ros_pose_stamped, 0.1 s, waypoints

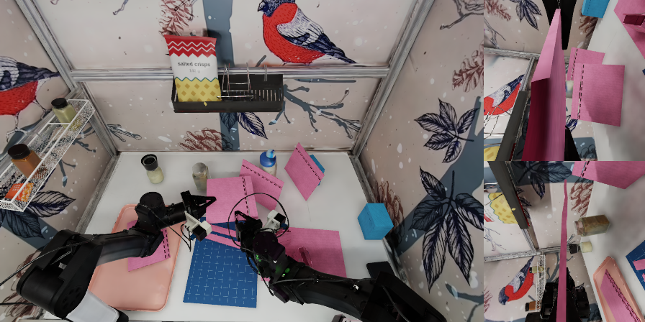R 295 -24 211, 87 48 -13, -14 -1 -99, 2. L 351 61 200, 47 -88 -6, -14 -1 -99, 3. Camera -86 -64 875, 67 4 -74, 4 -100 -2
right_pose: {position: {x: 0.2955, y: -0.0242, z: 0.2109}, orientation: {x: -0.635, y: 0.401, z: -0.316, w: 0.579}}
right_gripper: {position: 0.0023}
left_pose: {position: {x: 0.3506, y: 0.0611, z: 0.1997}, orientation: {x: -0.219, y: 0.694, z: -0.675, w: 0.123}}
left_gripper: {position: 0.0027}

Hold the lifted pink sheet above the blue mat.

right_pose: {position: {x: 0.2946, y: -0.0224, z: 0.2136}, orientation: {x: -0.633, y: 0.399, z: -0.310, w: 0.587}}
right_gripper: {position: 0.0000}
left_pose: {position: {x: 0.3512, y: 0.0613, z: 0.1976}, orientation: {x: -0.225, y: 0.695, z: -0.672, w: 0.123}}
left_gripper: {position: 0.0000}
